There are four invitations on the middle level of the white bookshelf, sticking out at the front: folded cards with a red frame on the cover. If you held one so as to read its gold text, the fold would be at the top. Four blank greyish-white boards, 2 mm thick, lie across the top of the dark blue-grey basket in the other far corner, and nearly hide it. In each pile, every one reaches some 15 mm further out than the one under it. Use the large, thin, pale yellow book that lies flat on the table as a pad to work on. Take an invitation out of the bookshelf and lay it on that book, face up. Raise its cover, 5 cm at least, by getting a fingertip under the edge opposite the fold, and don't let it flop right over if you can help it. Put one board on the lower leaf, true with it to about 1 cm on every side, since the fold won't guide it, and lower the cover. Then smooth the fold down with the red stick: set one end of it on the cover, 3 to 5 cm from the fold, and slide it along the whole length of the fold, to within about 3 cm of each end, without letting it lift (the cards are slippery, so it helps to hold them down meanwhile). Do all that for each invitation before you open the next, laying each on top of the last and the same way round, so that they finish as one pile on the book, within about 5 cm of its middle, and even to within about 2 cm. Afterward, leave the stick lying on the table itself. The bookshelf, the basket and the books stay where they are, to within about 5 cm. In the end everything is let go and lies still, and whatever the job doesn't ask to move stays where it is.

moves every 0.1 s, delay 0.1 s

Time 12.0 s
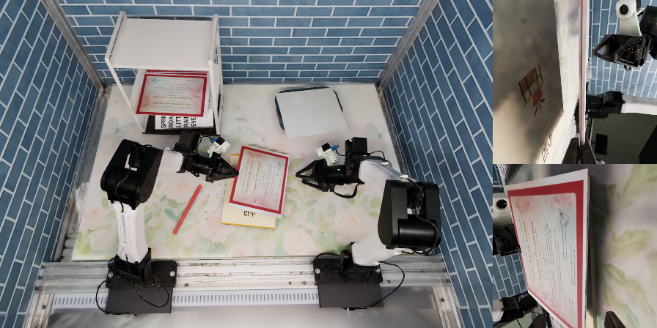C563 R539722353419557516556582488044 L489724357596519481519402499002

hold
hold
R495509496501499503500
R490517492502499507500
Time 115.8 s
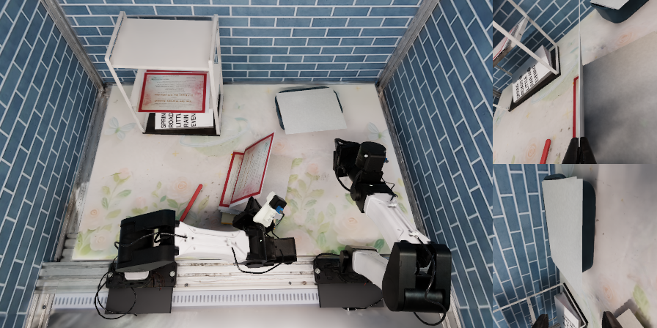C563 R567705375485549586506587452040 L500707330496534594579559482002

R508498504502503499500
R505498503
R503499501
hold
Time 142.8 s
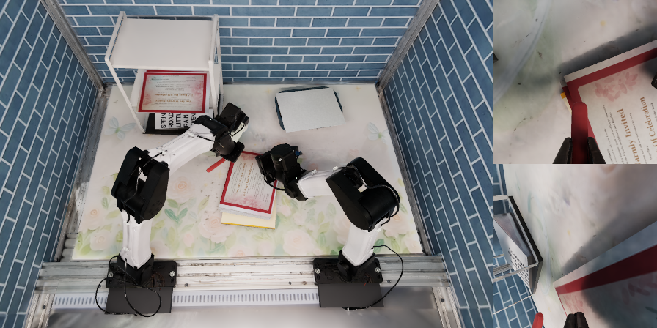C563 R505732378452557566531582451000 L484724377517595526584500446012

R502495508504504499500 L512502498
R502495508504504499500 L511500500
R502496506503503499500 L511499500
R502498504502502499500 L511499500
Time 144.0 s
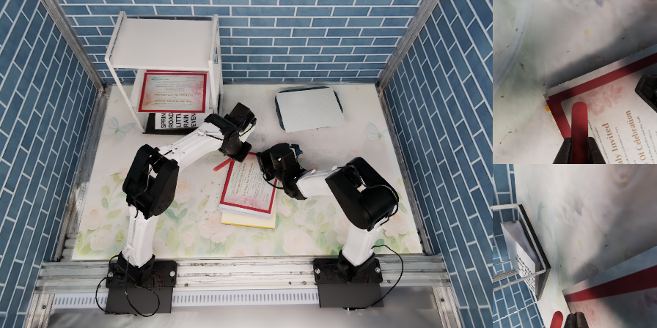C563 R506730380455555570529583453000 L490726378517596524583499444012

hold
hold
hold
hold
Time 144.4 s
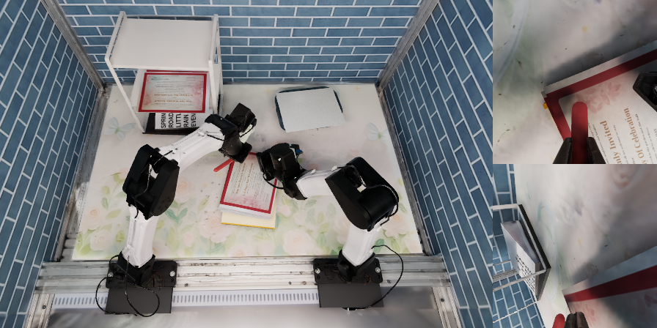C563 R506730380455555570529583453000 L490726377517596523583499444012

R503506499500501500500
R506511499500502500500
R507517498 L501504501
R509519496 L503508501
R509515496 L503508502
R509512496 L503509502501501500490
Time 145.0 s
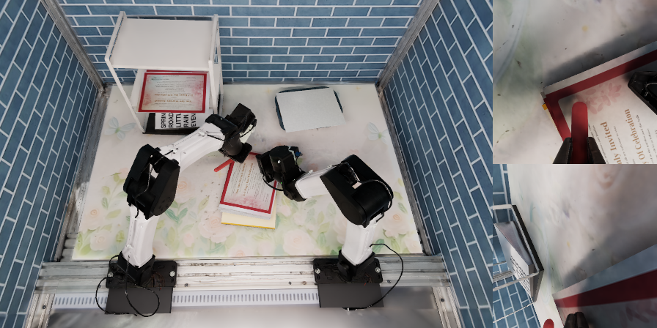C563 R506735380455556570530583453000 L490728377516596523583499444012

R508510497 L504508501
R509513496 L504507501
R510514495 L503508500
R510514494498503498500 L502510500
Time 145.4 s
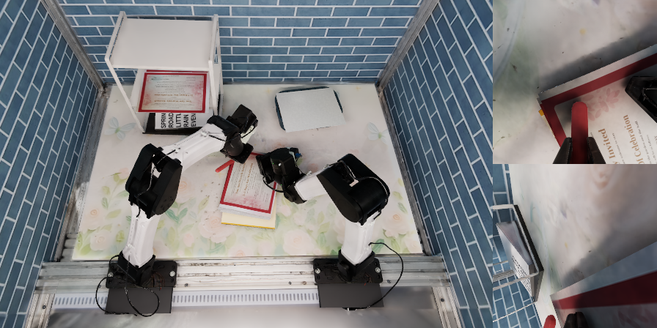C563 R506735380454552572528585456000 L491729378517596524583499444012

R511514493497502498500 L502512500500501501490
R511514494496503497500 L501514499
R511514493496502497500 L501511499
R511514494496503497500 L500510498
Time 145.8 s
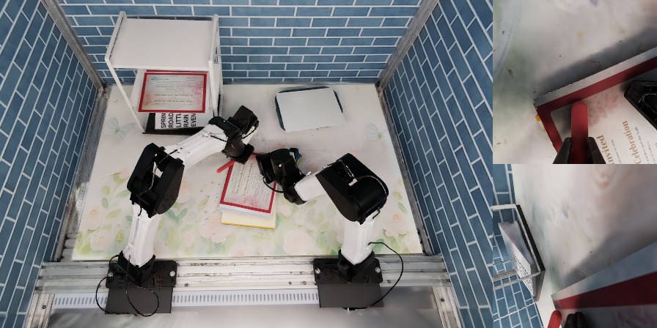C563 R506735380454552572527586456000 L492730378517596524582499443012

R511514493496502497500 L499510498
R510514494496502497500 L499510497
R509514494496502497500 L498510497
R507514494495501497500 L498509497
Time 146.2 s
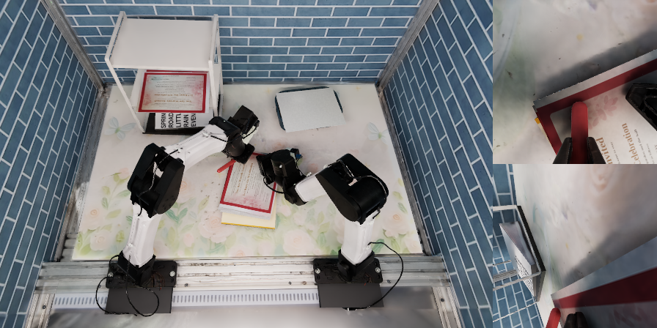C563 R506735380454551573527586457000 L492730379518595524582499443012

R506513494495501497500 L498509496
R505513494495501497500 L497509496
R505512494496501497500 L496509496
R505511495496500497500 L496509495498501502490
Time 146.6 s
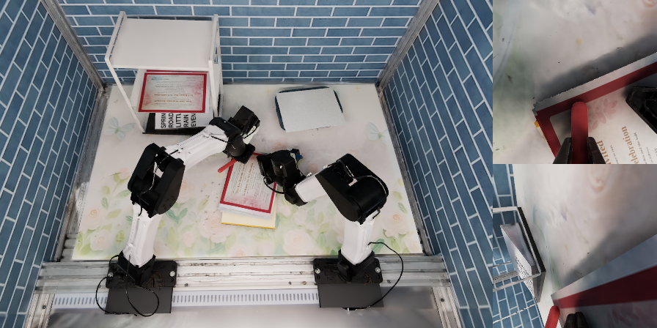C563 R506735380454551573526586456000 L493730379518595526582499443012

R505511495496500497500 L495508495497501502490
R504511495496500497500 L495508494497501502490
R504511495496500497500 L495509494497501502490
R504511495496500497500 L495508494497501502490
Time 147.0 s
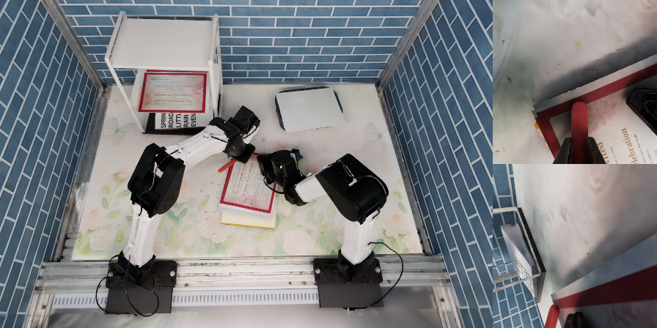C563 R506735380454551573526586456000 L493730379519595526582500443012

R504513494496500497500 L492509482497501502490
R504514494496500497500 L488509470497501502490
R505514494496500497500 L486508458497501502490
R504514494496500497500 L483508447494500504490
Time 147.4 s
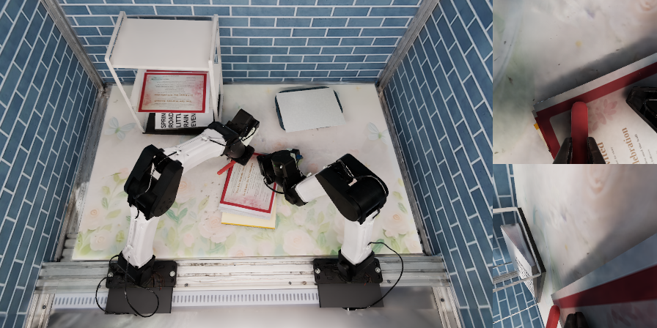C563 R507735380454551573526586457000 L492730377521593531582501443012

R504514494496500497500 L482507443492500505490
R504514494496500497500 L481507442492500505490
R504514494496500497500 L480507443492499504490
R504514494496500497500 L479508442492499504490
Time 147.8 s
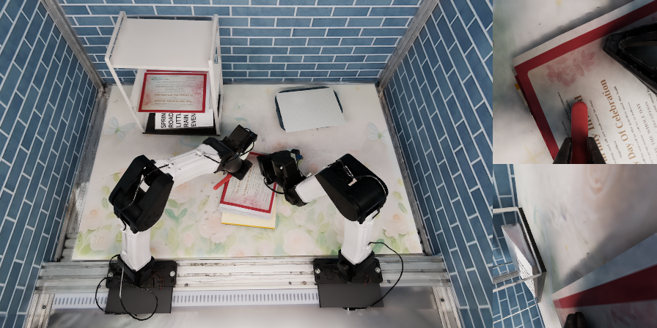C563 R507735380454550573526587457000 L490730363520593532581502442012

R504514494496500497500 L479508443491499504490
R504514494495500497500 L479507443491499504490
R504514494495500497500 L478507443491499504490
R504514494495500497500 L477508442491499505490
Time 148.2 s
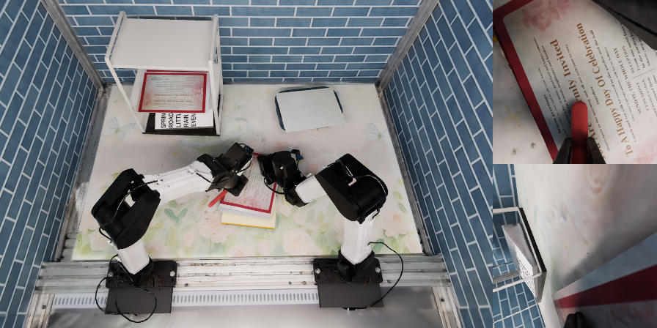C563 R507735380454550574526587457000 L487731352521593532581502442012

R504514494495500497500 L477508442492499505490
R504514494495500497500 L477507443492499505490
R504514494495500497500 L476507445491498505490
R504514494495500497500 L476507448491498505490
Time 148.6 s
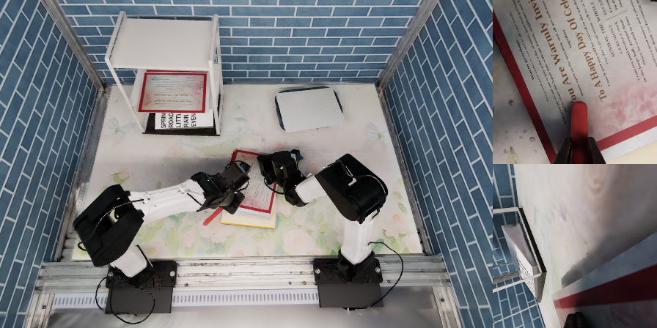C563 R507735380454550574525587457000 L485731336522592531581501441012

R504514494495500496500 L477500459492498505490
R504514494495500496500 L478492468492498506490
R504514494495500496500 L480481474492498506490
R504514494495500496500 L483470477494498504490
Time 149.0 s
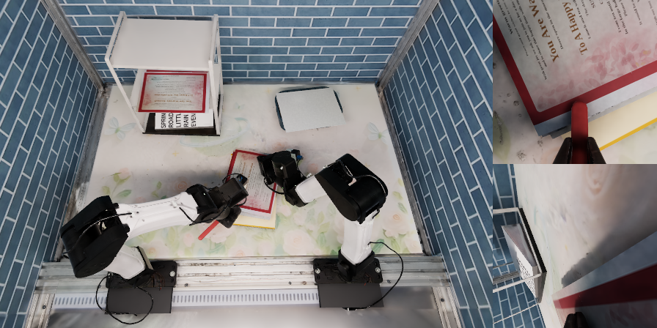C563 R507735380454550574525587457000 L482730328520594528581501441012

R503509495495499496500 L478466492499498499490
R502505497495499496500 L475463510505497494490
R502503497495499496500 L478467518507497491490
R501499498496499497500 L475483524510496491490
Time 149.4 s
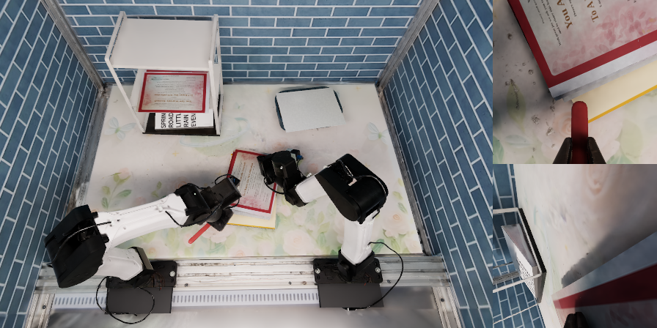C563 R507735380455551573526586456000 L475724325517595526582501443012

R500494500496499497500 L475497527513496490490
R500493500497499498500 L482498525513497490490
R499484501 L488495531517496487490
R499475501 L493492538521495484490
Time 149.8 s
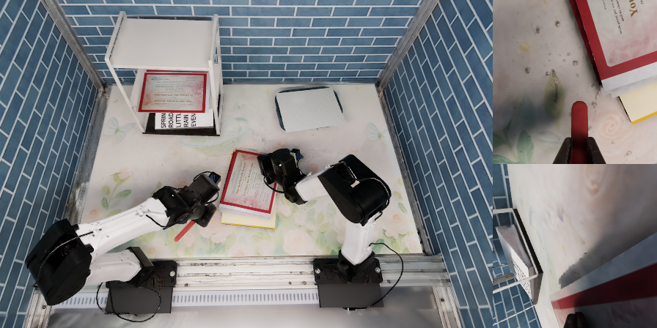C563 R507735379456555571528584453000 L463729330518592534585502448012

R498473503 L494490535520495485490
R503469498503494502514 L493489538521495486490
R507464494506488504507 L494487544524495485490
R505465496508488505505 L497485538521496486490
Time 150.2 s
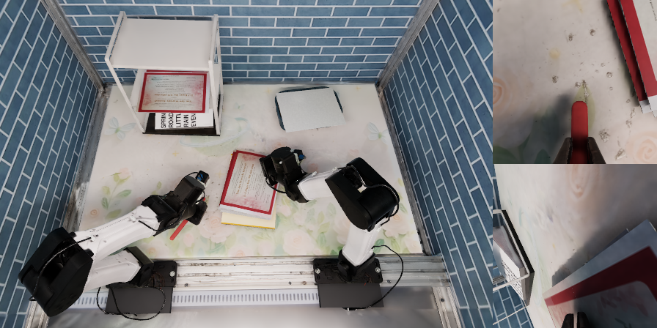C563 R511734376458561567532579448010 L456734337521586547589502455012

R506466489510482507500 L499483535521497487490
R504463486512475509506 L502480537521498487490
R511461480514470511512 L502480531518498489490
R512460477515467511510 L505478525514499492490
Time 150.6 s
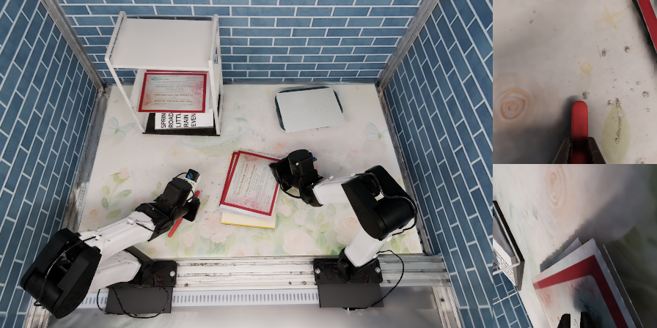C563 R521734369448562559537579451014 L451738342523579557592502461012

R509461474515465511510 L511474520512501493490
R508461472516463511507 L510476518511501493490
R508461471516462512510 L508478515509501494490
R507462473517464512507 L507480514508500495490
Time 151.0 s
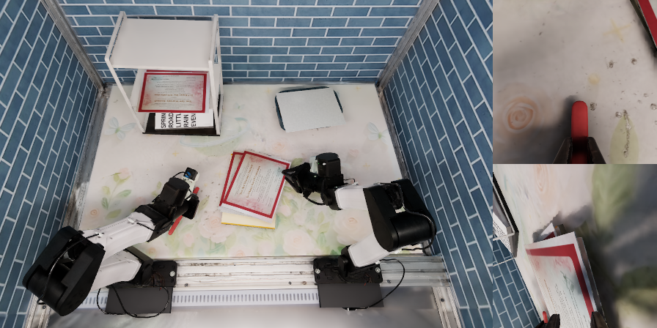C563 R530733361434559546542580458025 L452736344525576560592502460012

R500461480518469511500 L505482511506500496490
R498461486519472511506 L504485509505500497490
R499459493521475510506 L503488507504500497490
R502459500522479510500 L503492505
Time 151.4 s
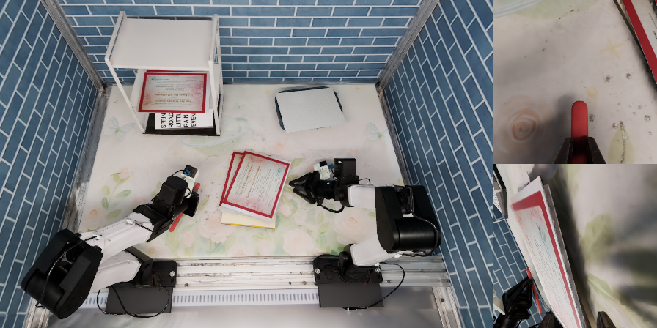C563 R535733350421555528545582465034 L453733346527572564592501460012

R502463502521481509500 L502497502
R498467504519485508500
R497473507518488507508
R497478510517491506508
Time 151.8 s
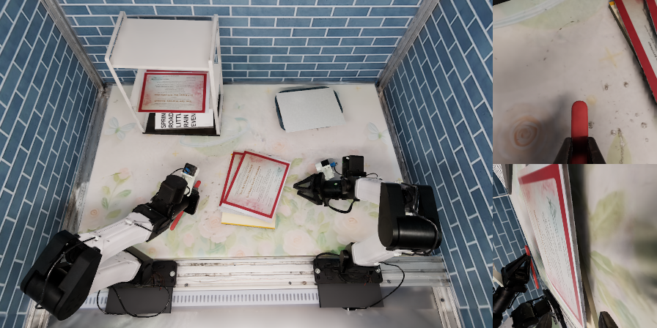C563 R537730345415550518545586474039 L454731347528571565592500460012

R499480514517492506500
R500481517518493506500
R500480519519493506500
R500479520519494506500
